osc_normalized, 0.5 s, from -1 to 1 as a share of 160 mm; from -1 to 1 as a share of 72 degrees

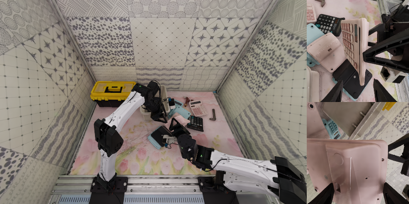R 274 -83 215, 97 9 -21, 11 63 77, 77. L 299 -11 231, -23 -65 -73, -97 9 23, 49. Camera -44 60 799, 63 0 -77, 0 -100 0

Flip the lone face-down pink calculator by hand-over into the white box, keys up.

[0.001, 0.002, -0.008, -0.002, 0.002, 0.000, -0.24, -0.041, -0.045, -0.083, 0.009, 0.007, 0.000, -0.09]
